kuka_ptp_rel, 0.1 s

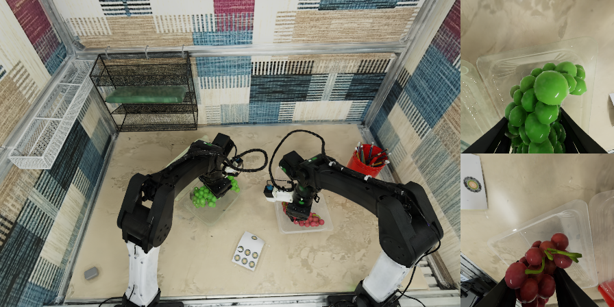R joints 29 100 71 -61 -2 -38, 271 -151 79, -2 3 -100, 92 -39 -3, 46. L joints -29 115 92 -57 -2 22, 372 109 84, 15 -4 -99, -76 -64 -9, 60. Camera -113 65 878, 63 -1 -78, -3 -100 -2

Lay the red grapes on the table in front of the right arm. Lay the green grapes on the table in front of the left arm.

R: PTP_REL {A1 -0.05, A2 -0.02, A3 -0.12, A4 0.25, A5 -0.02, A6 -0.02}
R: GRIP(41.3)
L: PTP_REL {A1 -0.04, A2 0.03, A3 -0.07, A4 0.11, A5 -0.01, A6 0.03}
L: GRIP(53.8)
